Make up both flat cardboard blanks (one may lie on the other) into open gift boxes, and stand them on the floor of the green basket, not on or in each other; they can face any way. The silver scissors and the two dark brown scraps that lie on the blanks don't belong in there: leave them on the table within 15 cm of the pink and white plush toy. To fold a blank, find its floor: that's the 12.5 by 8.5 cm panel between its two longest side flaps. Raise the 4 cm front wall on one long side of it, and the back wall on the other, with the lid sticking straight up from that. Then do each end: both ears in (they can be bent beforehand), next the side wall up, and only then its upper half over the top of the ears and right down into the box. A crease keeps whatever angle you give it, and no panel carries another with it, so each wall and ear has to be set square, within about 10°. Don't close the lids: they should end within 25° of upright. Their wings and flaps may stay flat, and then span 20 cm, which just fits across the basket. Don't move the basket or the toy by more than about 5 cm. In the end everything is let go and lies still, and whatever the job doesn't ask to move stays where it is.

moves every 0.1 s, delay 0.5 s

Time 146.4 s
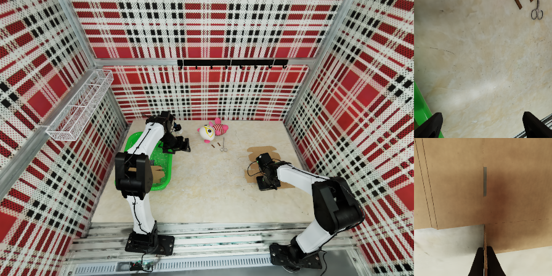C549 R582710349516597517598483509001 L471679381539591512592462487087

R488497494501494507500
R490497495501495505500
R492497495501496504500
R494497496501497503500
R497497498
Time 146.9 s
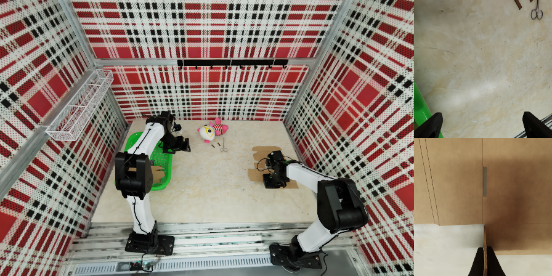C549 R586710350500599514600499504001 L471679381539591512592462487087

R499497500
R501498501
R501499501
R501499501
hold
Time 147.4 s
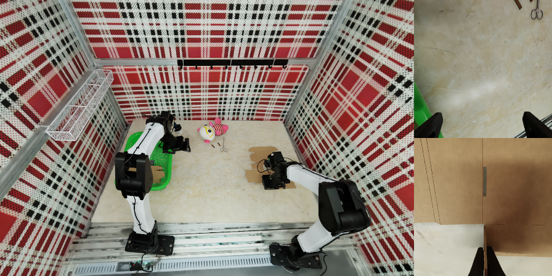C549 R583710348495599514600504508001 L471679381539591512592462487087

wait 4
R501500501500500500522
R501500501500500500522
R501500501500501500516
hold
hold
hold
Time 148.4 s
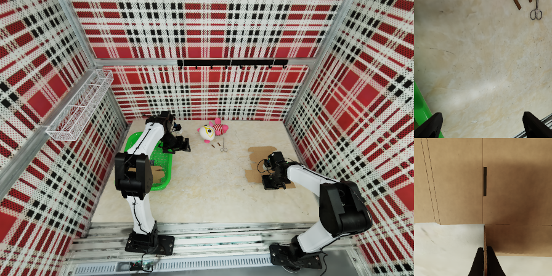C549 R583710348494599515599505509004 L471678381539591513592462487087

R501482498499500500540
R502465494498500499540
R501454499498501499540
R501453502498501498526
R500472512496501497517
R498490520494501495500
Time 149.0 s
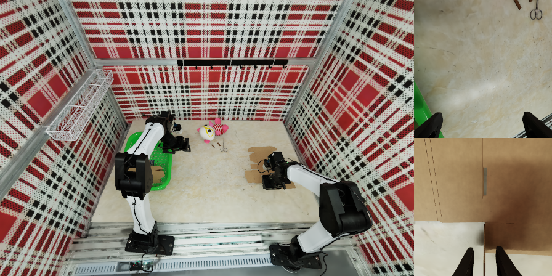C549 R583709348494599515599505509031 L471678381539591512592462487087

R494506539493501494500
R491516555494501493500
R490518562497501494500
R490516561500501495500
R492519548503501497500
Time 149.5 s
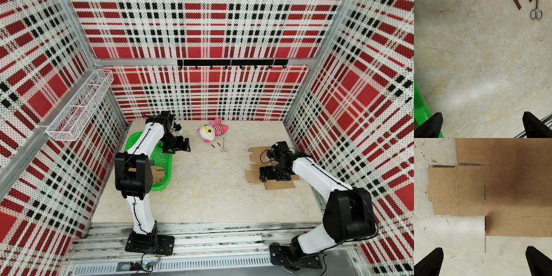C549 R583693353494598518600504509086 L471678381539591512592462487087

R493526536504500499500
R496535518
R498541510
R499541504498500499500
R500541499495500499500
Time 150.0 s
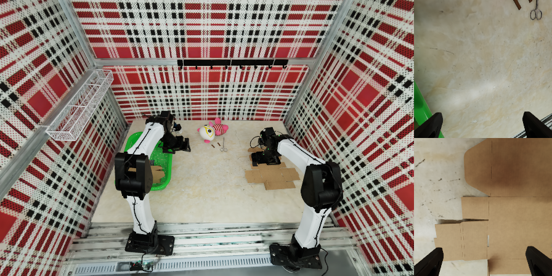C549 R578696377500598518600499509086 L471678381539591512592462487087

R500536498494500499500
R500532494494500499500
R501526493495500499500
R501521493496500499500
R500518495496500499500
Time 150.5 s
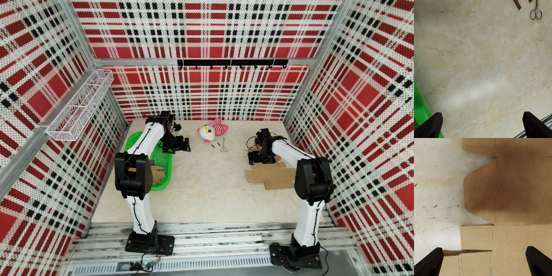C549 R577706383500598520600499509086 L471678381539591512592462487087

R500517496496500499500
R500516496496500499500
R500516496496500499500
R500514496497500499500
R500509497
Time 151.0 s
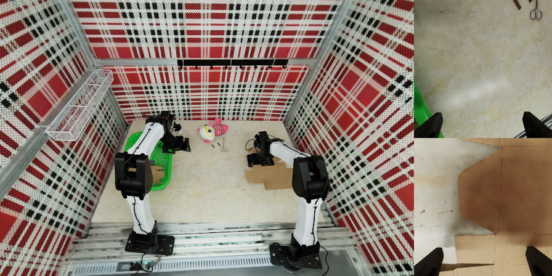C549 R577711382500598518600498509086 L471678381539591512592462487087

R500509497
R500509497
R500509497
R500508497
R500508497
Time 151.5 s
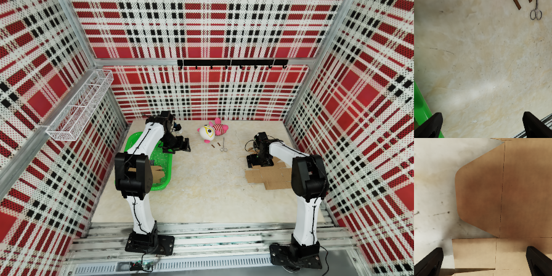C549 R577712382501599517600498509086 L471678381539591512592462487087

R500508497
R500508497
R500508497
R500508497
R504506499498501500488
R507503500498501500488
R507503500498501500489
R506503499497501500495
R506503498497500501493
R508503498497500501495
R505500498497500506493
R504498498497500510495
R502496497497500518493
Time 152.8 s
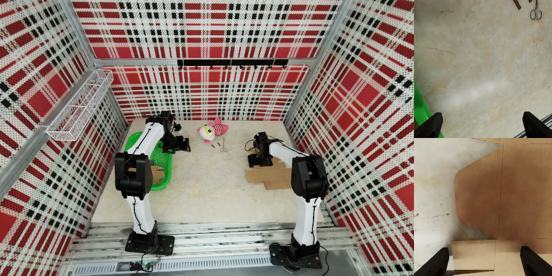C549 R577712383501598518600497509073 L471678381539591512592462487087

R499494497496500524495
R498492496496499534493
R497491495495498541495
R498490496496498543493
R497489496496498542500
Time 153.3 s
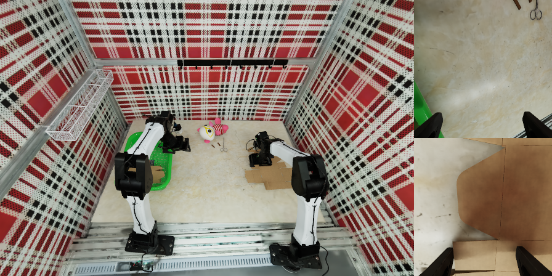C549 R577712383496599517600502509064 L471678381539591512592462487087

R498493497497498526495
R500496497498499510500
R504495497500501486521
R510492497501503468522
R515497498502503452508
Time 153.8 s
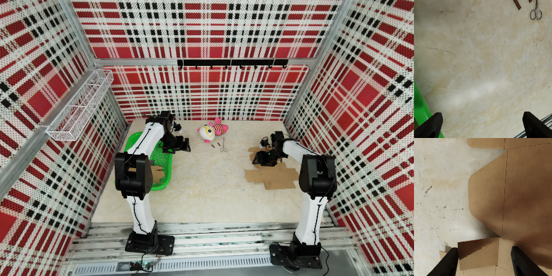C549 R577709383455588514589544507053 L471678381539591512592462487087

R525503499502505442500
R526502500503506444489
R526499500503505446491
R519496500503504462483
R510494501503502476488
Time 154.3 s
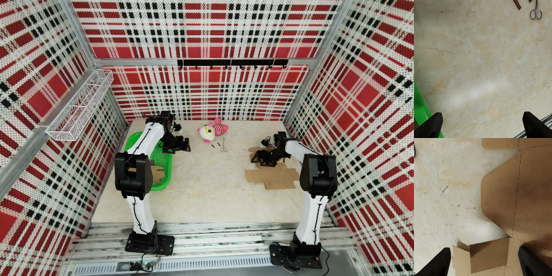C549 R575708383453587513588547507070 L471678381539591512592462487087

R509492503502502486460
R510493502501502492460
R511493502501502495469
R507494501500502498491
R506492501
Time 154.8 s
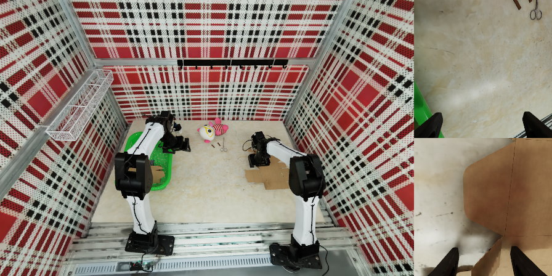C549 R576712382507598516599491510050 L471678381539591512592462487087

R506492501
R505492502
R506491501500500513500
R507490501499500527500
R505491502500500525500
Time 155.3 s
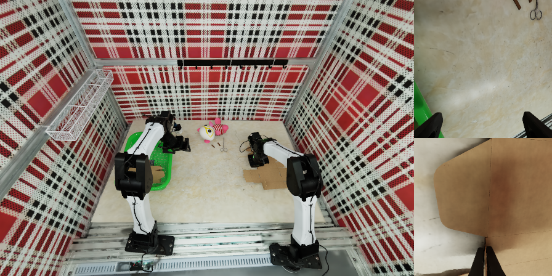C549 R577712383516597517598483509001 L471678381539591512592462487087

R501491500501498518500
R491491498502496510500
R483491497502494507500
R484491497502495506500
R486491498502495505500
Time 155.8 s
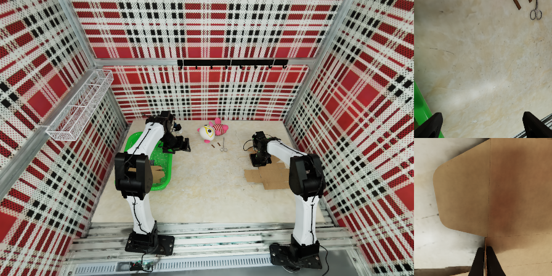C549 R580712383506599514600493506001 L471678381539591512592462487087

R488491499502496504500
R493492501503497503500
R499493502
R502495502
R503497503
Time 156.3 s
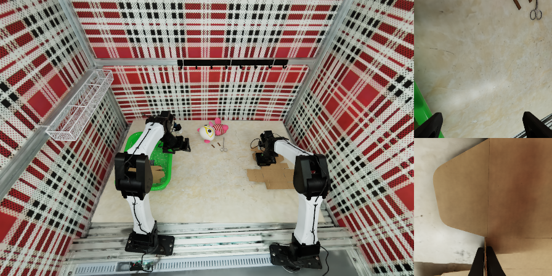C549 R582712383498599513600502505001 L471678381539591513592462487087

R504499503
R504500503
R503500502
R502500502
R502500501
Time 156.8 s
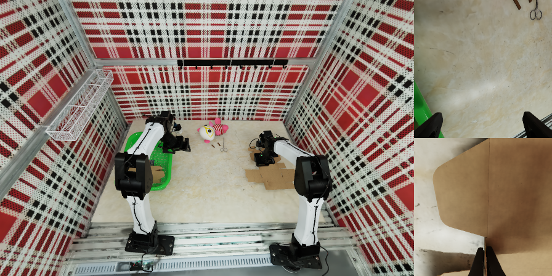C549 R579710381493599514599506509001 L471678381539591513592462487087

hold
hold
R499493499
R496485498500499500500
R491484494501492500500
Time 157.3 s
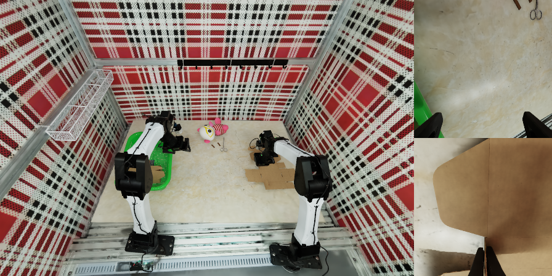C549 R579710382493599515599506509001 L471678381539591513592462487087

R487484492502486501500
R477488484503474501500
R469496474502464500500
R462502460500453500500
R459503454499446500500
R462502452499442501500
R465501452498441501500
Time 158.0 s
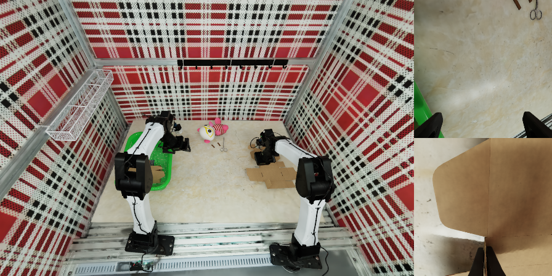C549 R578706381492598516599505515001 L471678381539591513592462487087

R469502453498441501500
R471503454498441501500
R472504456497441501500
R474505460496441501500
R475506465495441500500
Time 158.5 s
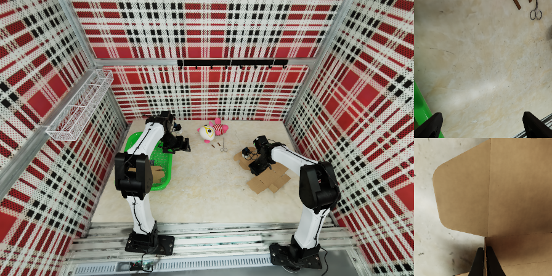C549 R566705366486598510574504567001 L471678381539591513592462487087

R478508467494441499500
R479508471494441498500
R480508475493441498500
R480509478493443497500
R480509480493444496500
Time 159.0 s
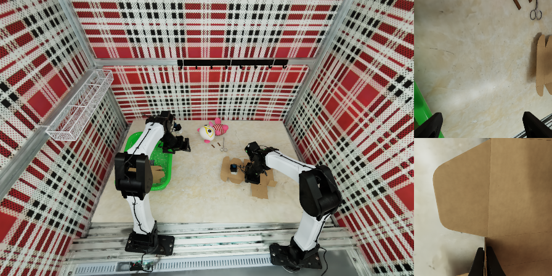C549 R556705353483599500512502599001 L471678381539591513592462487087

R481509484494452496500
R483510488494460496500
R490512490494473496500
R494514492494483496500
R500514490493491496500
